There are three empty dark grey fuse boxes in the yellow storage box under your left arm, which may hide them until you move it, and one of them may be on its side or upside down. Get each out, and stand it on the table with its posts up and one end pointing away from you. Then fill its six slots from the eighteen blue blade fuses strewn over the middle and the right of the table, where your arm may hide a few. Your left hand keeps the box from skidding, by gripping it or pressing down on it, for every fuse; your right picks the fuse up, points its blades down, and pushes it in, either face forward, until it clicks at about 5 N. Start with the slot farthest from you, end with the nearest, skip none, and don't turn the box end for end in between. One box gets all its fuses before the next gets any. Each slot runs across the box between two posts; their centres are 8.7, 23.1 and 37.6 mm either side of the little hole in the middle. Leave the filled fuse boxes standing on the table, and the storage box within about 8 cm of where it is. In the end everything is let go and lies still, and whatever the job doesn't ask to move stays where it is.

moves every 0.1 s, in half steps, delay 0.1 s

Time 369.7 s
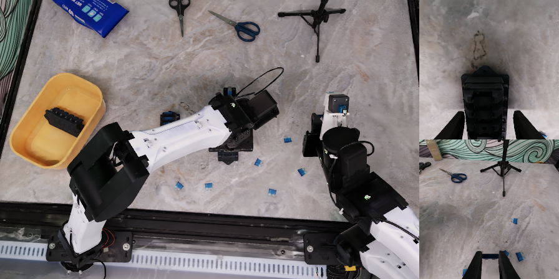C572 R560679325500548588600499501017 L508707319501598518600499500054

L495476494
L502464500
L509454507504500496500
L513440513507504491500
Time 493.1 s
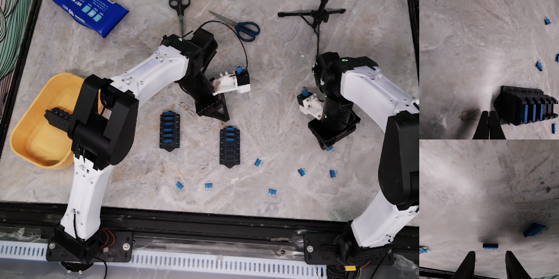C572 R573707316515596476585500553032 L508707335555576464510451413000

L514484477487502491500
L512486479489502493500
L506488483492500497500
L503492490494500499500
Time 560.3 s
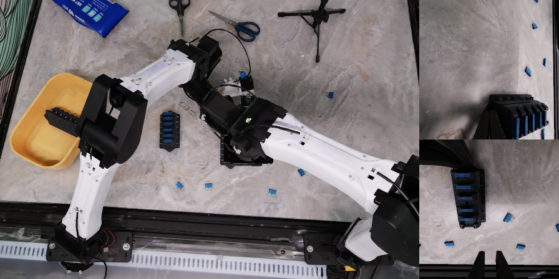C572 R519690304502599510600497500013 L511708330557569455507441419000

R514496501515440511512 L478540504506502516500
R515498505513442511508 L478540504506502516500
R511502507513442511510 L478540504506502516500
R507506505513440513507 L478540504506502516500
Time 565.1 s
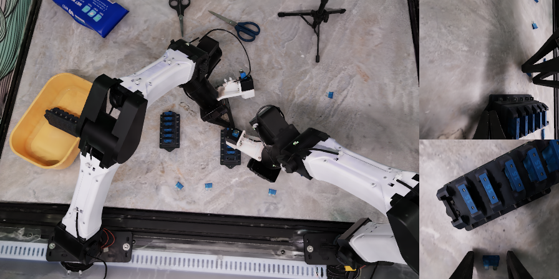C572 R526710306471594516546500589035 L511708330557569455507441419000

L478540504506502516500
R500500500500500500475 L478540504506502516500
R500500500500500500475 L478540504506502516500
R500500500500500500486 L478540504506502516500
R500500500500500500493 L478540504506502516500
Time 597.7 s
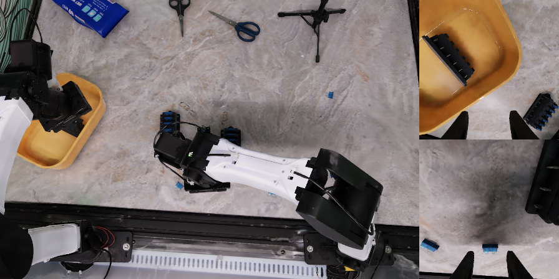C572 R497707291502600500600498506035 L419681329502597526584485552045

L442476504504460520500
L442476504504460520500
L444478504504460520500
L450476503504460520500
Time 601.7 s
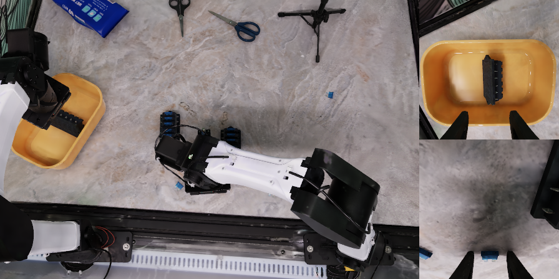C572 R497710291502600500600498506035 L405678329470594516546500589045

hold
hold
R500500500500500500475
R500500500500500500475
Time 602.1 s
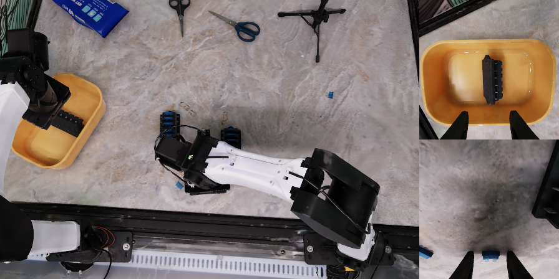C572 R497710291502600500600498506029 L405678329470594516546499589045

R500500500500500500486
R500500500500500500493
R500500500500500500493
R500500500500500500494
R500494500500500500504
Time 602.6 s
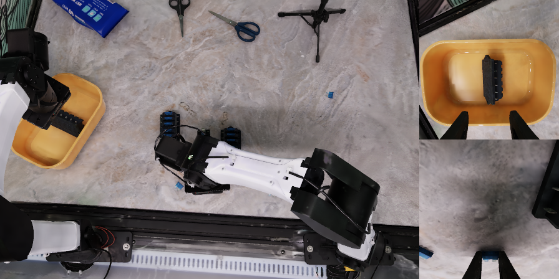C572 R497710291502600500600498506017 L405678329470594516546500589045

R500488500500500500490
R512474503
R525458506500502500504
R551450511502502500500
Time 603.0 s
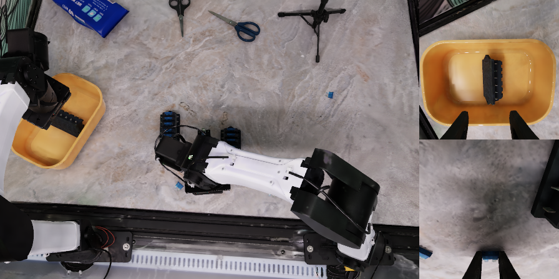C572 R497710290503600499600497506017 L405678329470594516546500589045

R572444515504502502500
R578446520504504502490
R583454524506504501490
R585464526506502501504
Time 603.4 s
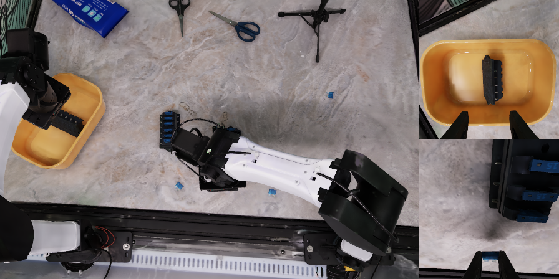C572 R507705292503600499600497504017 L405678329470594516546500589045

R593470525506500501500
R565472524506498501500
R563472524508496501490
R567474524508496501490
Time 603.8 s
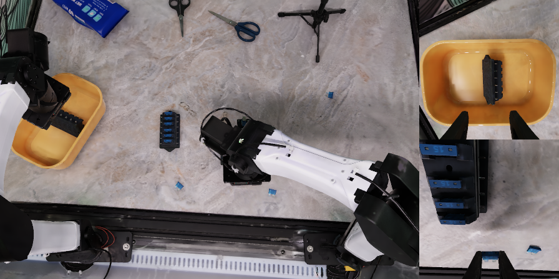C572 R519702294503600499600497502017 L405678329470594516546499589045

R587476524508498501504
R565474526508500503500
R565476524508498501500
R571480523508496501490
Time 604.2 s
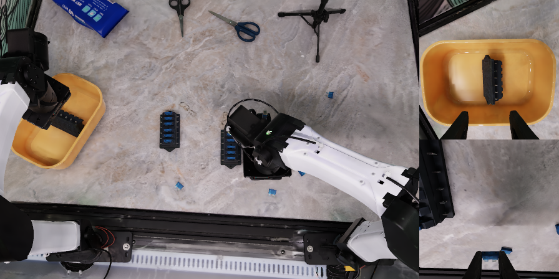C572 R530701297502600500600498500017 L405678329470594516546499589045

R589482521508496499490
R566480520508496499504
R564480520508494499500
R570484519506494499500
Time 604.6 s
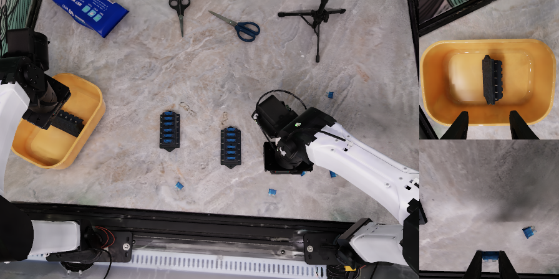C572 R541700300502600501600499499017 L405678329470594516546499589045

R591486521506496499500
R568484515506496499490
R564486514506492499490
R570488515506492499504
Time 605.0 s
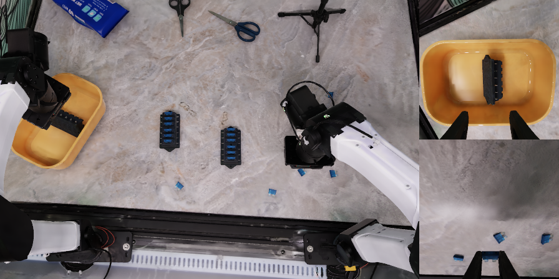C572 R552699303501600502600499498017 L405678329470594516546499589045

R588490519506496499500
R564488516506496499500
R560494514508492499490
R564502516508492499490
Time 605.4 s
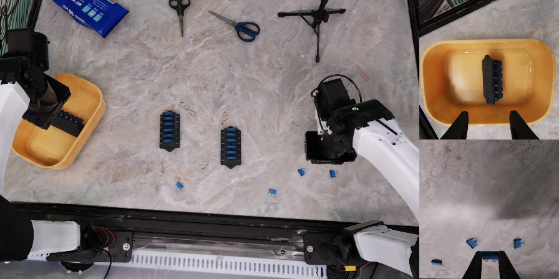C572 R563699305502600502600499496017 L405678329470594516546499589045

R578504518508496501504
R556498519510496501500
R540504520510492501500
R532512517508492501490
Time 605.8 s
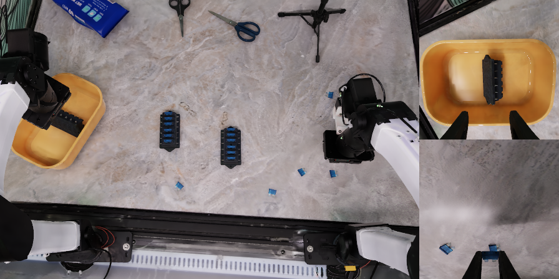C572 R574701306502600502600498495017 L405678329470594516546500589045

R534516517506494501490
R527512513506498499504
R513514513504496500500
R507514511502496500500
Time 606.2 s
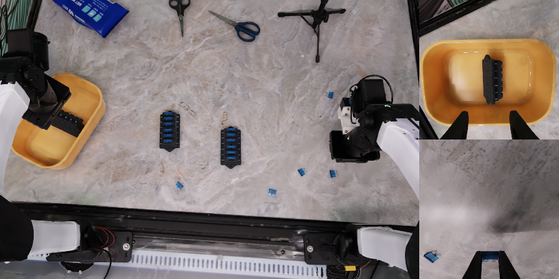C572 R578704307502600503600498497017 L405678329470594516546500589045

R507512509502498500490
R507512507500500500490
R505510506500500500504
R505508506
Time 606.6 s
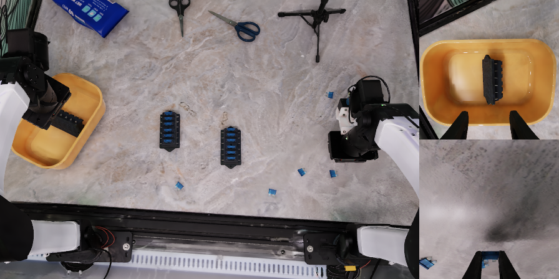C572 R578706308502600501600498499017 L405678329470594516546500589045

R505506506500502500500
R505506506500502500490
R504508504
R505508506500502500504
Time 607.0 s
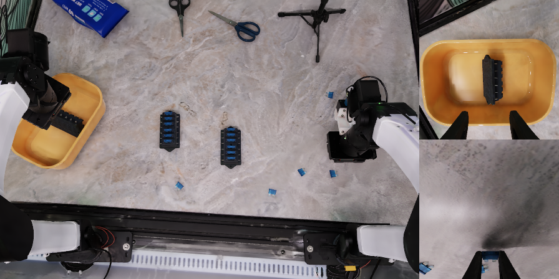C572 R578708308502600499600498499017 L405678329470594516546500589045

R505504506
R504502504
R504498504502502502490
R504498504
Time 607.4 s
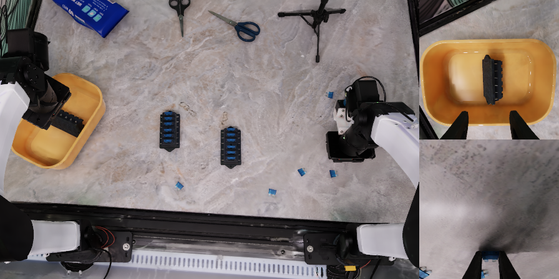C572 R578710308502600499600498499017 L405678329470594516546500589045

R504498504502502500504
R504498504
R504498504
R502498502500500500490
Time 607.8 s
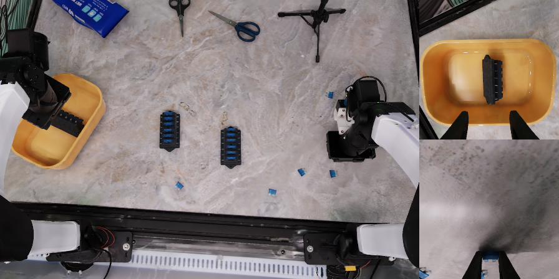C572 R578710309502600499600498498017 L405678329470594516546500589045

hold
R500498502500498500504
hold
R500498502500500500523
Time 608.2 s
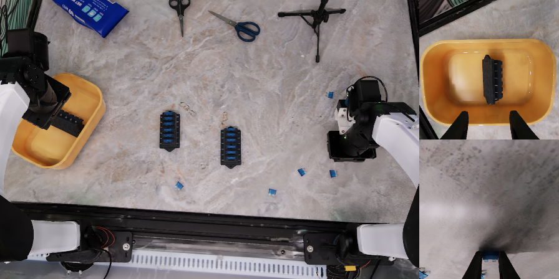C572 R579710309502600499600498498017 L405678329470594516546500589045

R500498502500500500523
R500498502500500500515
hold
hold
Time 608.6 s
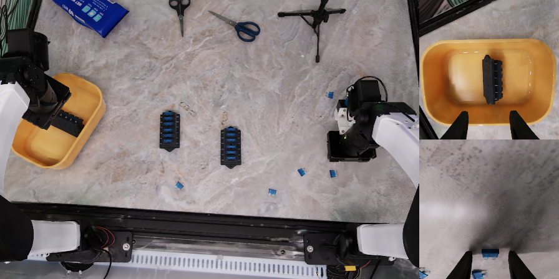C572 R579710309502600499600498498039 L405678329470594516546500589045

hold
R500494502
R500488500
R498476500
R498466498
R475456492
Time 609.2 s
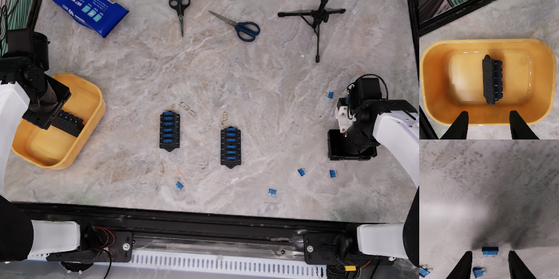C572 R579708309502600499600498498039 L405678329470594516546500589045

R452450487
R428454481500506502500
R415462478498512502500
R413470474496520502500
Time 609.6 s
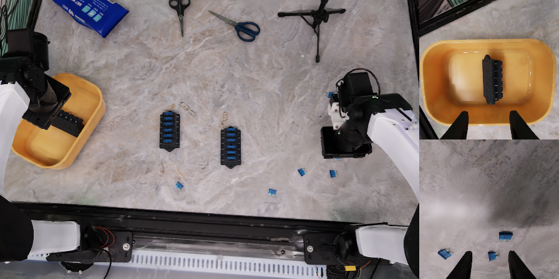C572 R571702309502600499600498501039 L405678329470594516546500589045

R440478480496520502500
R440480482496524502500
R434480480494526503500
R418480480494528503500
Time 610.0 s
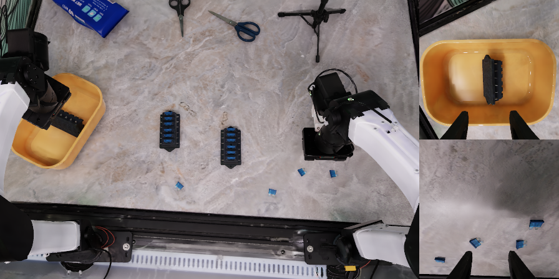C572 R560699306501600497600499496039 L405678329470594516546500589045

R434486482494524503500
R438490480492526501500
R434490478492526501500
R417488478492526501500
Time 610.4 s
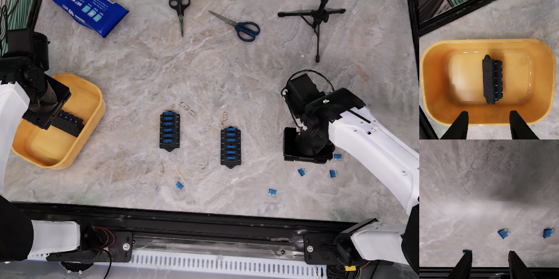C572 R549696304499600495599500489039 L405678329470594516546500589045

R436490480494522501500
R438490480492524501500
R434490478492526501500
R420490480492526501500
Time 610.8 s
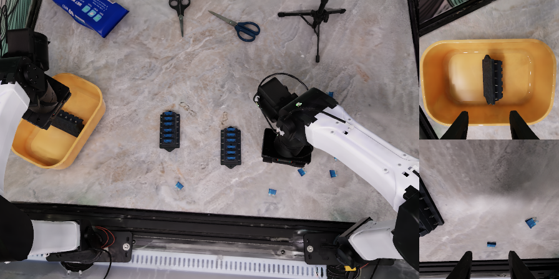C572 R537695302498600493598501482039 L405678329470594516546500589045

R436492480494520501500
R438494480492522499500
R436492478492524499500
R419492478492524499500
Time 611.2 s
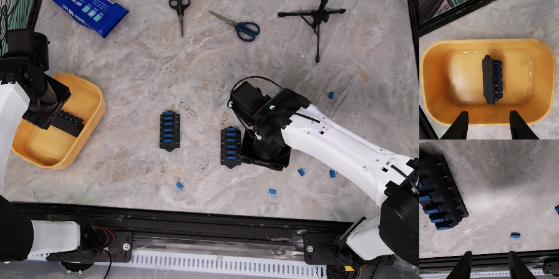C572 R525693301496599490597502475039 L405678329470594516546500589045

R437494476494520499500
R440496478492522499500
R438496478492524499500
R421496478492524499500
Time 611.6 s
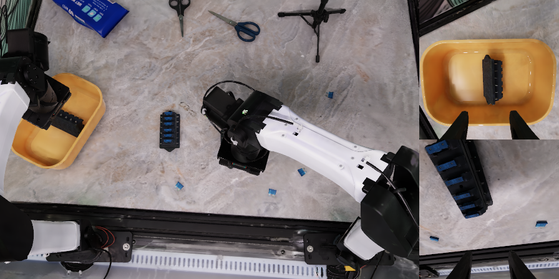C572 R514692298494599488595502468039 L405678329470594516546500589045

R438496478492518499500
R439498476492520499500
R437500476490524497500
R421500476490526497500
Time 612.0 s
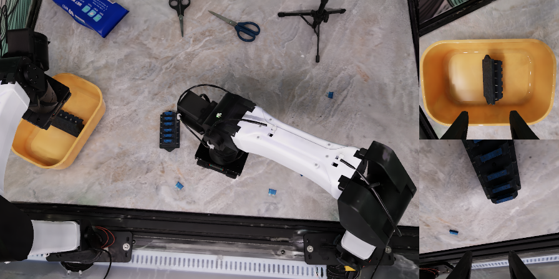C572 R502691296492599486592502462039 L405678329470594516546500589045

R439502476492520497500
R441508474490524497500
R439510474488530497500
R427514477486532499500
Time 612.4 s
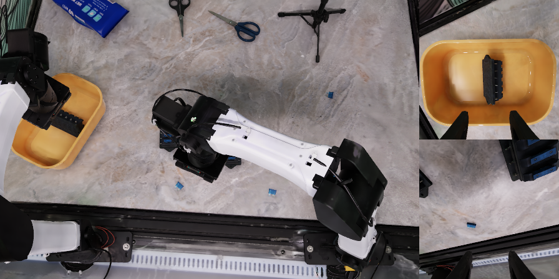C572 R490691294490598484588502453039 L405678329470594516546500589045

R431526475486534499500
R441534474484534500500
R462526482490528501500
R475526488494520501500
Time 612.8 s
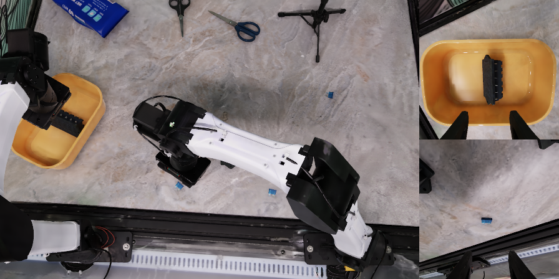C572 R481695292487597479581498442039 L405678329470594516546500589045

R485528491496514502500
R491540491496508500500
R497548488496506498500
R497540490
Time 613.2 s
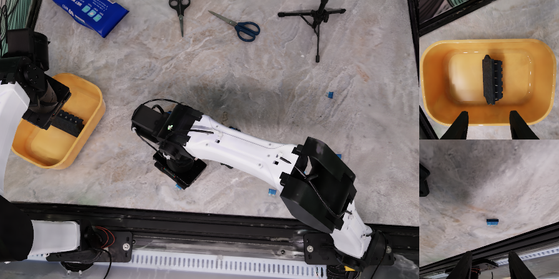C572 R478698292484596479578499437039 L405678329470594516546500589045

R497536492
R497532492
R501534490
R503534490
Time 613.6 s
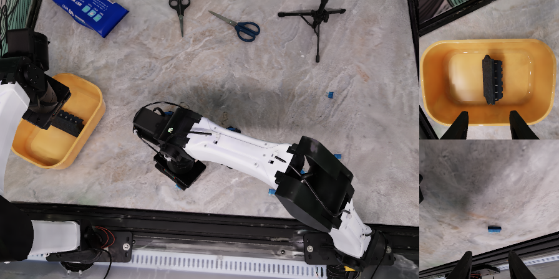C572 R478701292484596479577499437039 L405678329470594516546500589046

R503534490
R501532490
R503528490
R503522488
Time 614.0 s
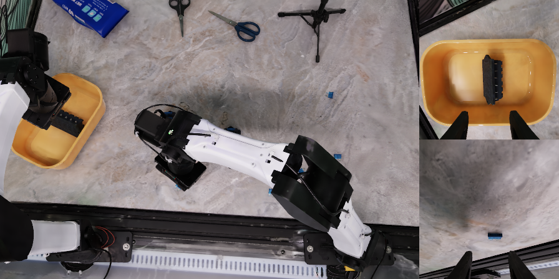C572 R478704292483596479577499437039 L405678329470594516546500589046

R503518488
R505518487
R505518487497502494500
R505518487497502494500
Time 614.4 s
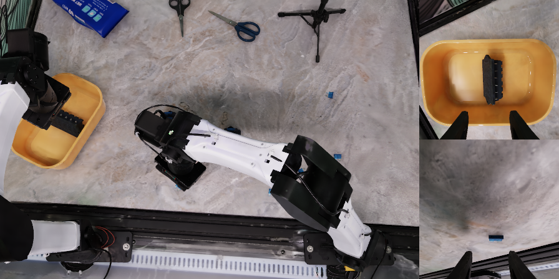C572 R478705292483596479577500436039 L405678329470594516546500589046

R503514490
R503508492
R502504496
hold
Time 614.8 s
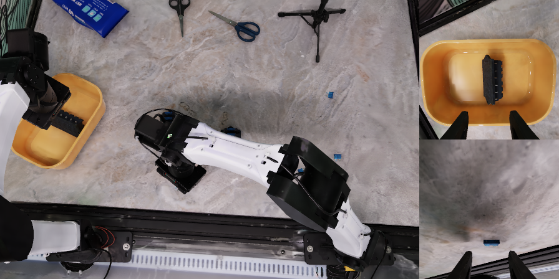C572 R478707291485596478577497436039 L405678329470594516546500589046

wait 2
R500502502
R500502500
R500508498
R500512498
R500514498
